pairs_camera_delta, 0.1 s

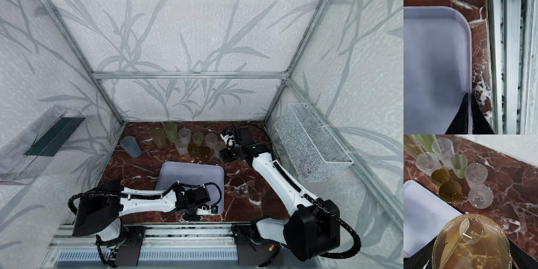R 132 92 723, -27 12 95, 88 -36 30, 82. L -19 385 686, 27 63 72, -10 77 -63, 4. Camera 799, 0 -64 -77

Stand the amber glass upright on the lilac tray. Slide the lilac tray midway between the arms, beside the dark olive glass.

R: position x=+0 y=+0 z=+0 grip=-13 | L: position x=+6 y=+2 z=+0 rotation rx=-0.2 ry=+1.6 rz=-0.2 grip=-4
